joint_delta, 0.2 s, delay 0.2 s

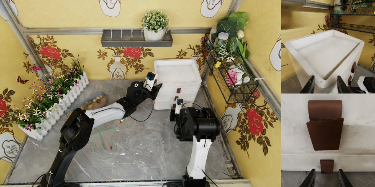R joints -2 118 33 65 -4 -1, 453 -309 42, 94 5 -35, 5 -100 0, 40. L joints -47 132 102 26 0 0, 476 -184 249, 70 -71 -6, -71 -70 -1, 35. Camera -138 -71 894, 64 -2 -76, -2 -100 1

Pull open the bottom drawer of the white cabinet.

R500502512481500499501 L499507494459500497499
